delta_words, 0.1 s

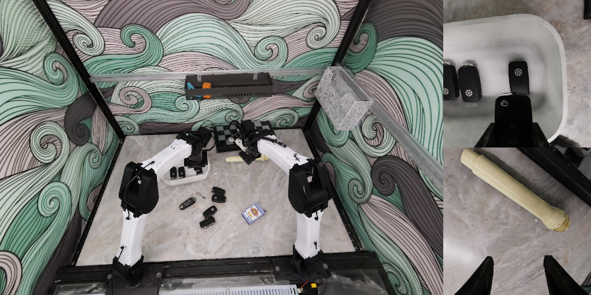R 123 726 558, 5 91 41, 76 -29 57, 50. L -132 755 533, -8 95 29, 99 5 12, 33. Camera 856, -1 76 65, 100 2 0

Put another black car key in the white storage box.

R left 6 down 2 near 37 tipnear 4 ccw 13 tipright 3 open 4 L left 29 up 10 away 19 tipaway 4 ccw 4 tipright 1 close 11
